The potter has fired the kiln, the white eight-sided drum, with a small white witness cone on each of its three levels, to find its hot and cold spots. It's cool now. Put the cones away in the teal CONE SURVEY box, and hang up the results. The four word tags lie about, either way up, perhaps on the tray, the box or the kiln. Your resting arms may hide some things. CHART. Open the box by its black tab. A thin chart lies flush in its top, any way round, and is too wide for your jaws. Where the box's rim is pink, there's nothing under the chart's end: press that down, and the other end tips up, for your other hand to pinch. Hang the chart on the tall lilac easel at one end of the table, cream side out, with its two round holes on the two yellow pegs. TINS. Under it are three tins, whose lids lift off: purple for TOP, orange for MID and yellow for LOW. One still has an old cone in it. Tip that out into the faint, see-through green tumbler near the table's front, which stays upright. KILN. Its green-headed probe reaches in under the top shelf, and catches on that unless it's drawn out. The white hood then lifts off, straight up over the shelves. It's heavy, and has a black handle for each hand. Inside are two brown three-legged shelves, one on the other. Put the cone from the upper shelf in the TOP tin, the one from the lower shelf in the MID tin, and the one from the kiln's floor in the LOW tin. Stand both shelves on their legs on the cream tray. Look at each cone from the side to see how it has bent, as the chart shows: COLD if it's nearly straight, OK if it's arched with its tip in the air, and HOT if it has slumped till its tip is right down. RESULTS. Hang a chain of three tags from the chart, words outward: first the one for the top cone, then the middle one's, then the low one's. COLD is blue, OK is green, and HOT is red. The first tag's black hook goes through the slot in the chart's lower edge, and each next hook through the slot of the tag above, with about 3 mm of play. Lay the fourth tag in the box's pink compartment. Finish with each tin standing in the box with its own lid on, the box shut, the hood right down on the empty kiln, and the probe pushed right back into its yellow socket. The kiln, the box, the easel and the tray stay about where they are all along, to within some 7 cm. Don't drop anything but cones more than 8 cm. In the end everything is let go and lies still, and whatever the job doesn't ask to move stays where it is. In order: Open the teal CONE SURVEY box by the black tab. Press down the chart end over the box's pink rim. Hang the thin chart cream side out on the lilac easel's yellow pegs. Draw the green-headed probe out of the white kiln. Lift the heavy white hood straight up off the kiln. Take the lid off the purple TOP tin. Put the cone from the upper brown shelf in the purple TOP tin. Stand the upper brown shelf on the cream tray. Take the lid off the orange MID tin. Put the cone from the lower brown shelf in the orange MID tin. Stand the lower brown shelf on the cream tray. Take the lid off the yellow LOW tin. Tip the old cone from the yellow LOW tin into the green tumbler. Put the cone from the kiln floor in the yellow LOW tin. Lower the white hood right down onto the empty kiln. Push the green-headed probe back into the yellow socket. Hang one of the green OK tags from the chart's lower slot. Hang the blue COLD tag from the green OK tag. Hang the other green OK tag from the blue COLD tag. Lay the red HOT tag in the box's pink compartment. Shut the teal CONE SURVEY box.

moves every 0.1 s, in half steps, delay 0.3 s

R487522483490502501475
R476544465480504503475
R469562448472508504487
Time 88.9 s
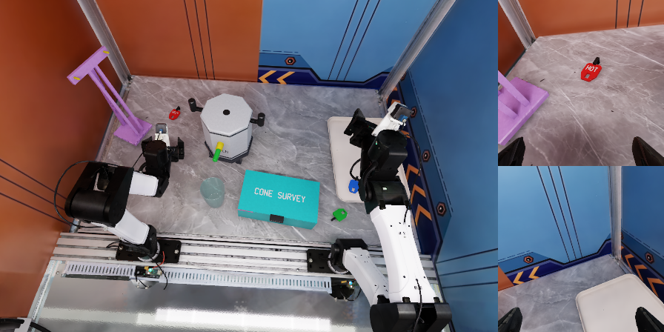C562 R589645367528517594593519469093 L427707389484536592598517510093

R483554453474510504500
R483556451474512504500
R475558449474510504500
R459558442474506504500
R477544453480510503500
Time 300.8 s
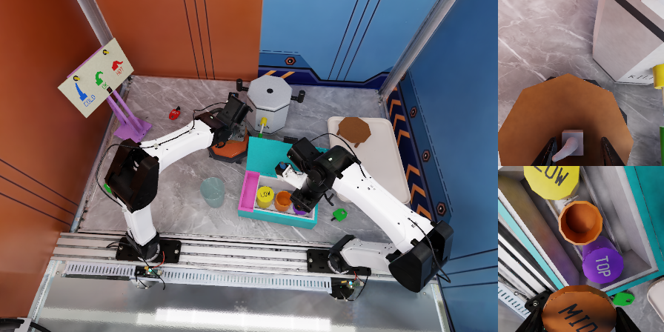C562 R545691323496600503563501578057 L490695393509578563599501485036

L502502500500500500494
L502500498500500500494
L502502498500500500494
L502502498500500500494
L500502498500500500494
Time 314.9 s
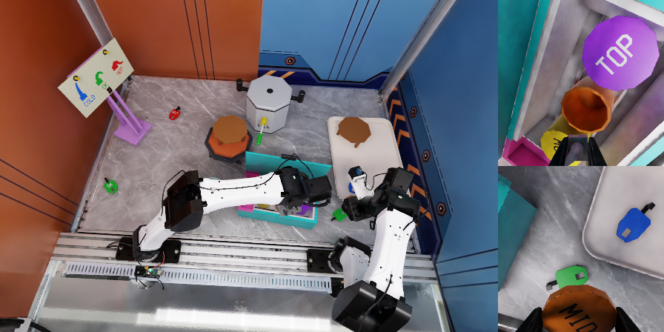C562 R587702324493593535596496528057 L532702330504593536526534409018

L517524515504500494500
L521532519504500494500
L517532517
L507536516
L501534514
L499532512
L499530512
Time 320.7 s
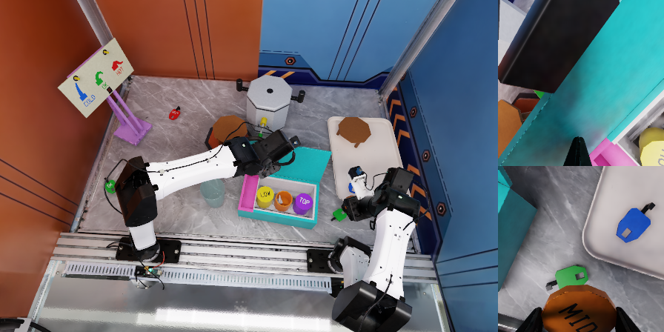C562 R587702324493593535596496528057 L519685358524579557547542422000

L521464517505502486500
L517472513505502488500
L510484505502500494500
L504496500
L500498496
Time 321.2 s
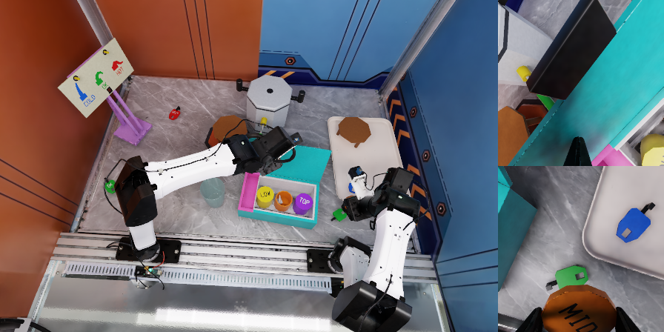C562 R587702324493593535596496528057 L521681361528576558549541423000

L498504494
L494508494
L494508494
L494508494
L496508494
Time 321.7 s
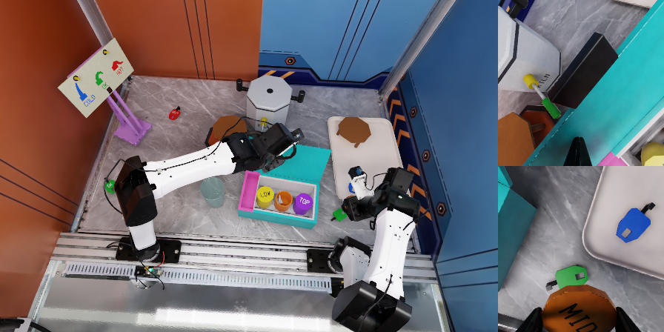C562 R587702324493593535596496528057 L522679361530575559549541423000

L496508494
L498506496
L500504496
hold
hold
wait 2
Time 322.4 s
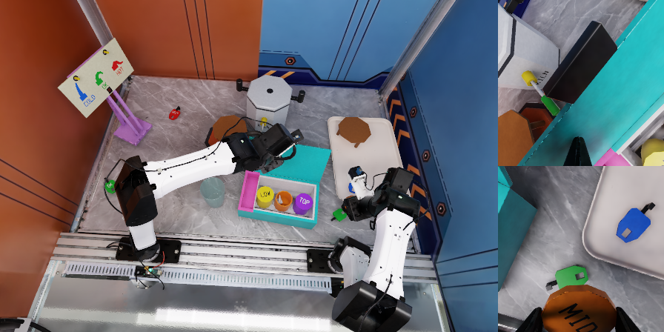C562 R587702324493593535596496528057 L521680361529576558549541423000

R470494496494496498500 L495486490
R440490494490490497500 L491474481
R431486490486490495500 L487468477
R436480494486492493500 L479458479503500486500
R440472504487492491500 L467448486507498476500
R433468512489486491500 L457442489510498467500
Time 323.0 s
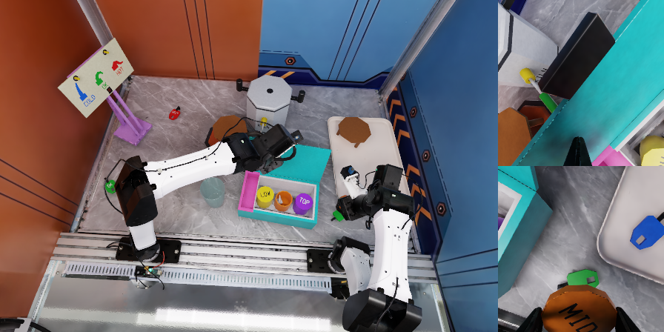C562 R576702323490595530592497540057 L521681359528577557548540422000

R431470514489484491500 L452450499510498459500
R431470516489484491500 L449466511509498457500
R433470518489484491500 L447478517509498457500
R429470520489482489500 L451486525511498457538
R427472518491480488500 L454488529513500457538
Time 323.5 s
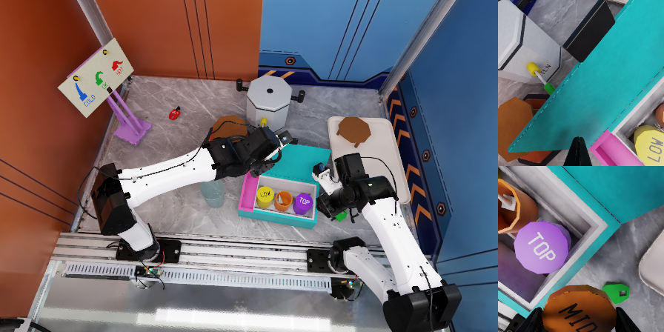C562 R562699325488597520583499555057 L512676356537572559554535424000

R431474516491478488500 L456490533516500459522
R431478518491478488500 L454492539518502459500
R431484520491478486500 L456490543519502457500
R425490520491476485500 L453492547521502457500
R449490513495484488500 L474480534522504465500
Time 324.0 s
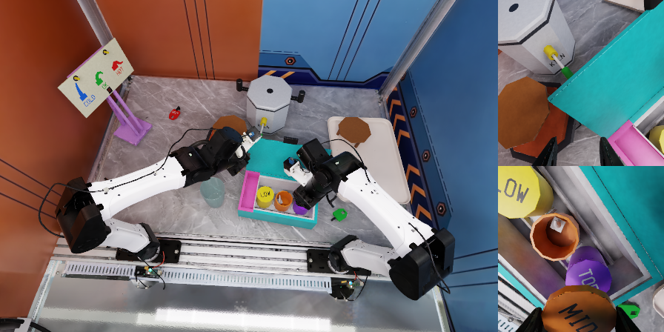C562 R543696329491599507570501571057 L496682363547562563566523428037

R476490505497492490500 L474478534524506465500
R498488500500498492500 L468476536528504462500
R502486500502498494500 L450488541530502462500
R502488502502498494500 L466480532526504470500
R504488500502498494500 L473480524528502470500
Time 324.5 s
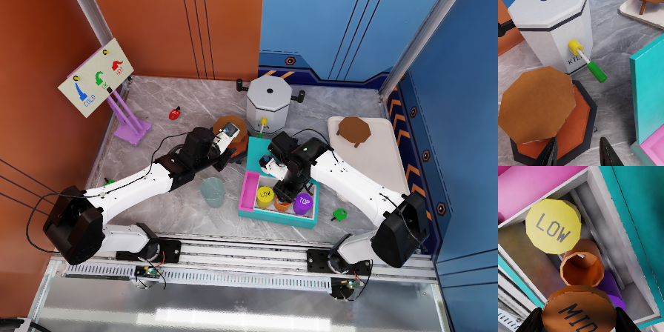C562 R534696331495600502563502577057 L487687370553552567572514432037

R504488500502498494500 L471490522526500470500
R504490500502498494500 L457520519522496473500
R504490500 L459518518519494477500
R504492500 L479508509519496479500
R504494500 L496496502519498479500
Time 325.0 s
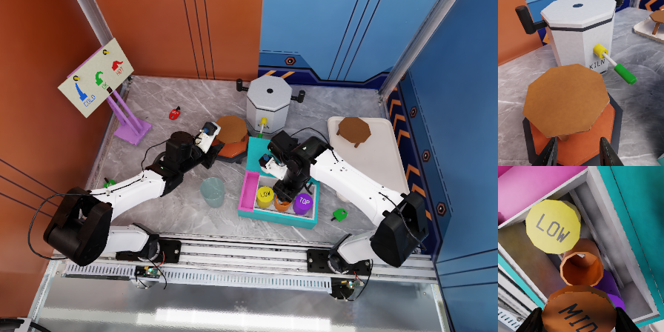C562 R534696332495600502563502577057 L476694376555540573578508438037

R504498500 L498500498517498481500
L496504496513498485500
L494498498513498487500
L494492498513498489500
L494492498513498489500
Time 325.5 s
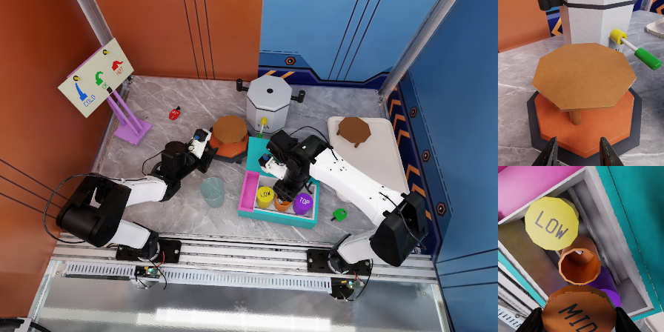C562 R534695332497600503563500578057 L472702376554536576581502441037

L494496496512498491500
L494498496510498491500
L492498496510498493500
L492492496510498493500
L492488496510498493500
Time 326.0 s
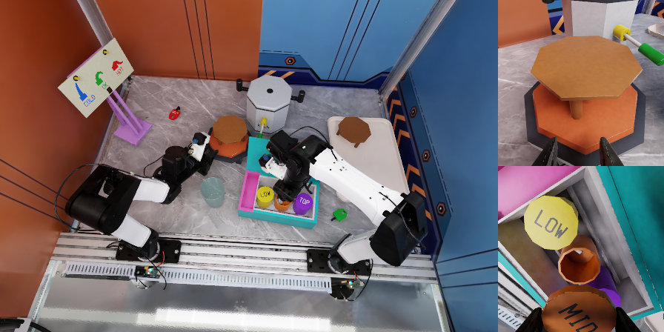C562 R534695332498600502563500578057 L472705377554534577582499442037

L494484496510500495500
L494486496510500495500
L494488496510500497500
L496490494508500498500
L498490496508500498500
